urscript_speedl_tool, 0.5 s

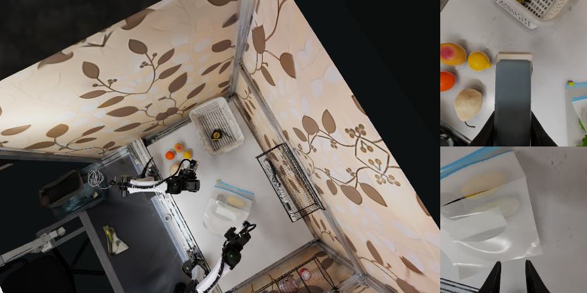R 94 1225 -361, 15 97 18, 76 0 -65, 28. L -170 1230 -26, 18 91 36, 90 -1 -44, 31. Camera 1404, 0 99 11, 100 0 0

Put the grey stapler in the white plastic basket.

speedl(in_tool([0.000, 0.000, 0.000, 0.00, 0.00, 0.00]), a=5) # right
rq_move(178) # right
speedl(in_tool([0.275, -0.022, 0.082, 0.01, -0.02, -0.03]), a=5) # left
rq_move(189) # left
